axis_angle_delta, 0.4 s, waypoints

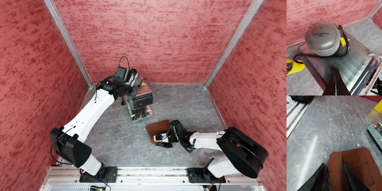R 184 -40 30, 5 76 -65, 97 12 21, 40. L 409 117 288, 62 -28 -73, -41 -91 0, 0. Camera -53 59 798, 64 0 -77, 0 -100 1

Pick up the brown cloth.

right position: -2.1 -0.7 -0.7; rotation: 0.05 0.55 0.83 5.7; gripper: 4.0
